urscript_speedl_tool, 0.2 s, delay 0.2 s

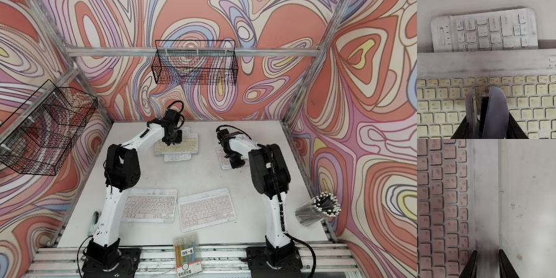R 164 778 465, 38 92 13, 19 6 -98, 26. L -189 745 601, 0 90 43, 100 -1 0, 36. Camera 797, 0 78 63, 100 0 0

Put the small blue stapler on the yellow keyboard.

speedl(in_tool([-0.002, -0.002, -0.002, 0.02, 0.00, -0.02]), a=5) # right
rq_move(202) # right
speedl(in_tool([0.000, 0.007, 0.002, -0.02, 0.00, 0.01]), a=5) # left
rq_move(177) # left
